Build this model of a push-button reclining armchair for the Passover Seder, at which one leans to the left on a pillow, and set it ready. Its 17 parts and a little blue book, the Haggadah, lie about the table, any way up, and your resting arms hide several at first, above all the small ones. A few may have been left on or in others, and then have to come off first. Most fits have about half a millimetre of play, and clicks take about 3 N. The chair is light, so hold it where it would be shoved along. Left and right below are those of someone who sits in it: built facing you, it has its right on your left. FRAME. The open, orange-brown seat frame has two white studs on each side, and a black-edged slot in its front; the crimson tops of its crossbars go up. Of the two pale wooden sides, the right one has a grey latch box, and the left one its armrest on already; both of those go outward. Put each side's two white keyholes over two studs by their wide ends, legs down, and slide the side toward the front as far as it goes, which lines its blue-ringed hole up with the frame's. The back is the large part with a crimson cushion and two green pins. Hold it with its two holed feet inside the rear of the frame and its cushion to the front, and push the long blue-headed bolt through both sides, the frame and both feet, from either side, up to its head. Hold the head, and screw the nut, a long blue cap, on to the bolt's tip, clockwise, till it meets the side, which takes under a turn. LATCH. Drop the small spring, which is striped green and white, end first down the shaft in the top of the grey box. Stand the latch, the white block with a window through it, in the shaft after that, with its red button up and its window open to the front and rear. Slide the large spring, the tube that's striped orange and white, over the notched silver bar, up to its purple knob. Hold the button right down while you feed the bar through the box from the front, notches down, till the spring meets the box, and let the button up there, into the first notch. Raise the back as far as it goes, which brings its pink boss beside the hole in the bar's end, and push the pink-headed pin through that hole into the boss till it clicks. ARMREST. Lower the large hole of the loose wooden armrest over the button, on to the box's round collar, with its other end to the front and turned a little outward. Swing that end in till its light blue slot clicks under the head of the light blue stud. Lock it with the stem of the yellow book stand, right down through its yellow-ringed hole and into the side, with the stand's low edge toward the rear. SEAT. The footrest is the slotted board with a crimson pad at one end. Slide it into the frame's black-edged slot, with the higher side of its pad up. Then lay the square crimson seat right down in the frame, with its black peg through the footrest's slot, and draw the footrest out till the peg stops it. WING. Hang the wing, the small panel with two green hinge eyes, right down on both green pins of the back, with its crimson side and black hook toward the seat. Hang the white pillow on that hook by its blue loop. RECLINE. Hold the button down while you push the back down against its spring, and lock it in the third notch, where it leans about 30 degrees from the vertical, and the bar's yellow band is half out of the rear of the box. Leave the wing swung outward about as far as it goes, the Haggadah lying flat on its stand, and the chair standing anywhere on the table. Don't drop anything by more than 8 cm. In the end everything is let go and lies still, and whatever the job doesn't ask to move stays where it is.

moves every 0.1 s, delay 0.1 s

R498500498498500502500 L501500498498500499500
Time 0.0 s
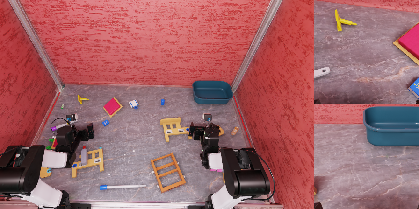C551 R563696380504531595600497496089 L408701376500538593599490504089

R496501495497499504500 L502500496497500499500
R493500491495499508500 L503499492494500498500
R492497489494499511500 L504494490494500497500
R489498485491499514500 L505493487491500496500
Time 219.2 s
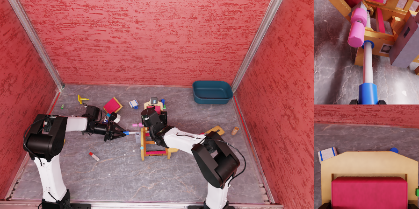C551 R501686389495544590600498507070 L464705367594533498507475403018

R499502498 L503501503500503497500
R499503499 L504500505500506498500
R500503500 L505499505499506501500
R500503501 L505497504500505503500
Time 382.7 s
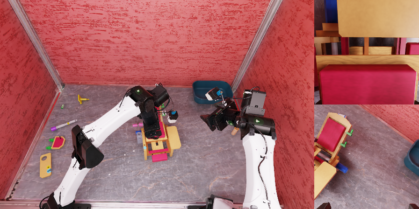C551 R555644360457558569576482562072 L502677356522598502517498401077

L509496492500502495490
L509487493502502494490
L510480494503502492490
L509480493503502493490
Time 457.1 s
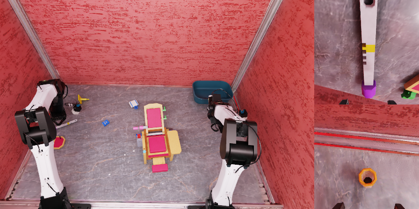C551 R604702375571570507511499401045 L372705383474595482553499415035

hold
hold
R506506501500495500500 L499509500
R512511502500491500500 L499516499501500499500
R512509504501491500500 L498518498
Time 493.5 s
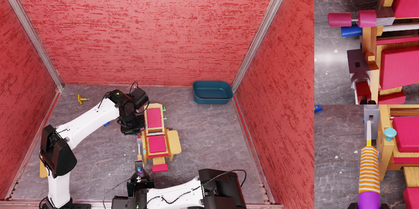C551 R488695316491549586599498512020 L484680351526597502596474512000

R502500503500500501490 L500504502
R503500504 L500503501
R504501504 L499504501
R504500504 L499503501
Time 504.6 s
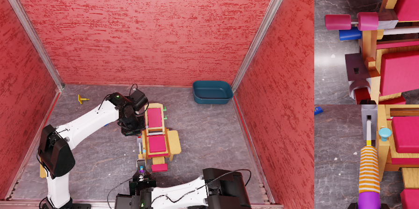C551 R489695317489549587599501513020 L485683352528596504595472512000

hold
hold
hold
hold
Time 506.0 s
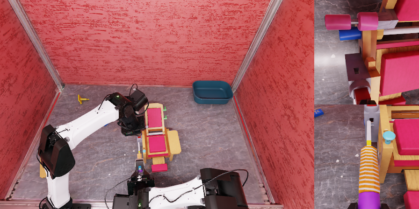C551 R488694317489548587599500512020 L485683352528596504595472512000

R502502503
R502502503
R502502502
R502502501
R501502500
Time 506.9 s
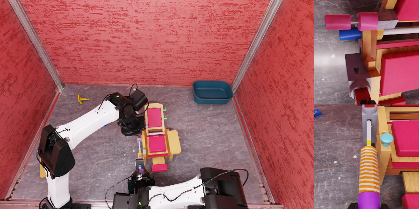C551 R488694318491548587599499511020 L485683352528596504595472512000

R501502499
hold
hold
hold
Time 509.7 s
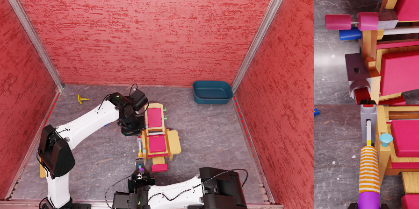C551 R488695319491548587599499510020 L485683352528596504595472512000

R499499501
R499499502
R499500502
hold
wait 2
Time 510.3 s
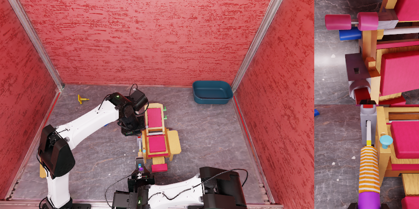C551 R488695319492548587599499510020 L485683352528596504595472512000

hold
R499500501
R499500502
R500500503
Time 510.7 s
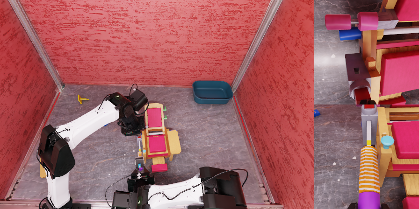C551 R488695319491548587599499511020 L485683352528596504595472512000

R500500503
R500500503
hold
hold
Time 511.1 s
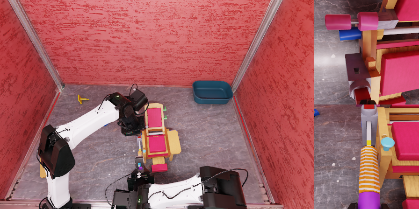C551 R488695320492548587599498511020 L485683352528596504595472512000

hold
hold
R500500501
R500500502
R500500502
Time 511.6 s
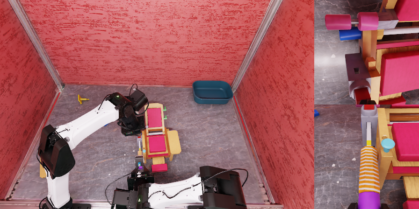C551 R488695321492548587599499510020 L485683352528596504595472512000

R500500502
hold
hold
hold
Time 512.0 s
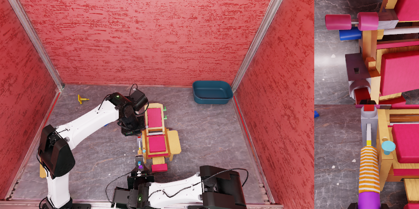C551 R488695321492548587599499510020 L485683352528596504595472512000

hold
R500500502
R500500504
R499499505
R499499506
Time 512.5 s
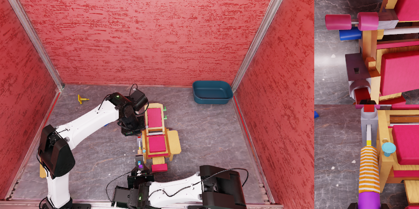C551 R488695322492548588599499510020 L485683352528596504595472512000

R499499506
R499499506
R499499506
R499499506
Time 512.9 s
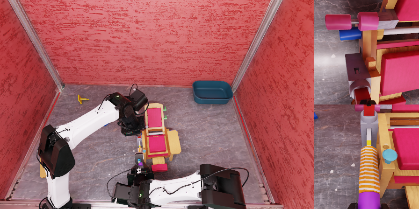C551 R488695324492547588599498510020 L485683352528596504595472512000

R499499504
R499498502
hold
hold
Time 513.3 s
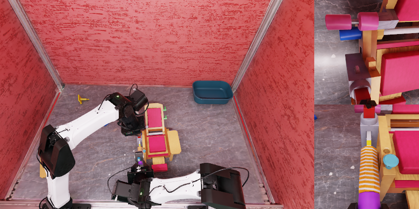C551 R487695326492547588599497510020 L485683352528596504595472512000

hold
hold
hold
hold
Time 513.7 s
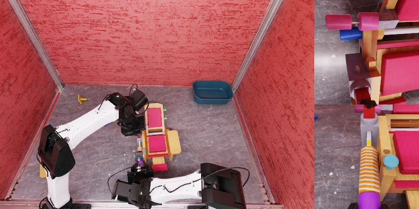C551 R487695326492548587599498511020 L485683352527596504595472512000

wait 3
R499500501
R498500503
R498500505499501500490
R497500507
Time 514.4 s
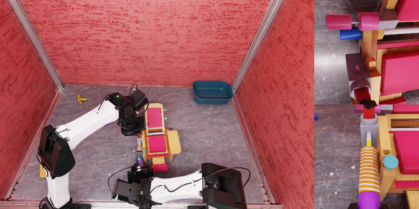C551 R487695326491548587599499510020 L485683352527596504595472512000

R497500505
R498500504
R498500502
R498500502
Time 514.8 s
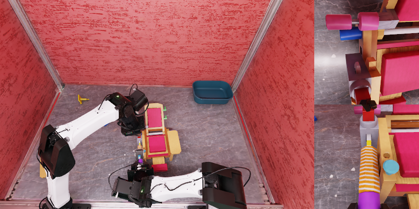C551 R487695327492548587599499510020 L485683352527596504595472512000

R498500502
R498500502
R498501501
hold
hold
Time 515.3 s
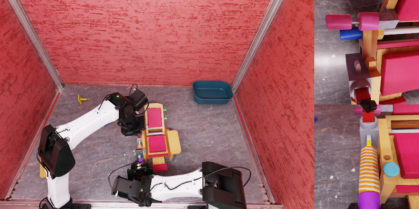C551 R487695328492549587600500510020 L485683352527596504595472512000

hold
hold
hold
hold
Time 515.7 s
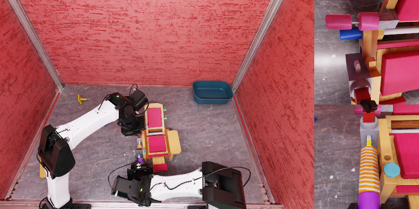C551 R487695328492549587600499510020 L485683352527596504595472512000

hold
hold
hold
hold
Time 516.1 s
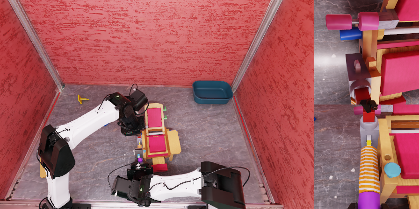C551 R487695328492549587600499510020 L485683352527596504595472512000

R500500500500500501514
R500500500500500501509
R500500500500500500506
hold
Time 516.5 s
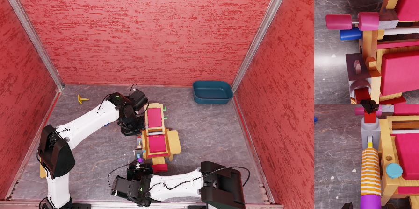C551 R486695328492549587600500510029 L485683352527596504595472512000

R502501500
R502501500
R502501500
R503502492
R503503485
R505503481
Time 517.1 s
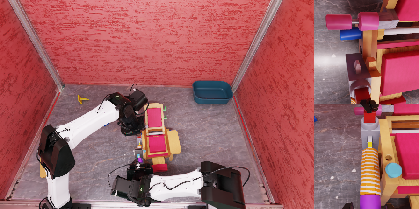C551 R487695328492549587600500509029 L485683352527596504595472512000

R505503479
R506502487
R506501493
R505500499
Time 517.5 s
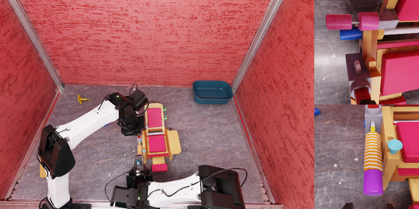C551 R487696322491549586599499511029 L485683352527596504595472512000

R504499500
R503499500501501500471
R502499500501501500471
R502499500501500500489
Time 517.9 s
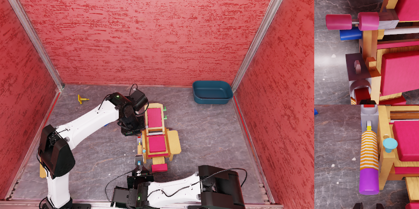C551 R488696322492549587600499510010 L485683352527596504595472512000

hold
hold
hold
R501500503
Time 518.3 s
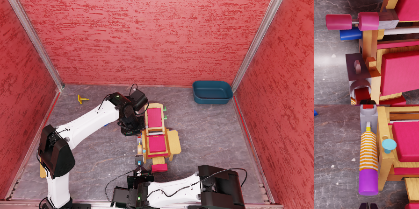C551 R488696322492549587600499509000 L485683352527596504595472512000

R500501507
R499501509
R498501509
R499502510
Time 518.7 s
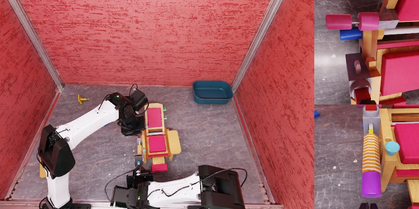C551 R487695322492548587600499510000 L485683352527596504595472512000

R499502509
R499503509
R500503510
R501504512
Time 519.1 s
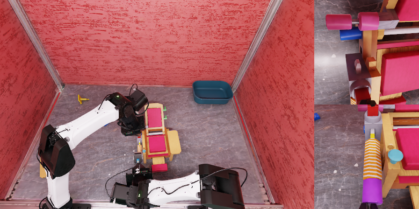C551 R486695324491548588599499511000 L484683352527596504595472512000

R500503514
R501503514
R502502513499503502500
R503502511499503501500
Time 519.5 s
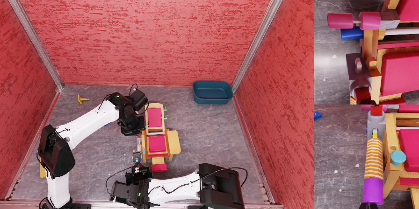C551 R486695326491548587599498511000 L484683352527596504595473512000

R502503506
R501503503
R501503503
R500503503
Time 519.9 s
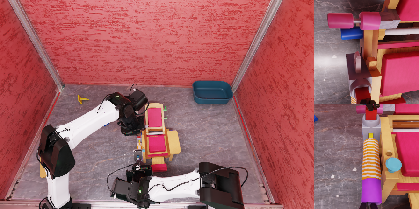C551 R486695327492548587600499510000 L484683352527596504595473512000

R500503502
R501503502
R501503502
R501502502
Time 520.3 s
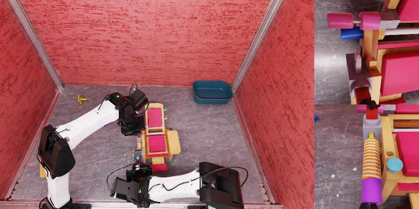C551 R486695327492548587599499510000 L484683352527596504595473512000

R501501502
R501501502
R501500502
R501500502
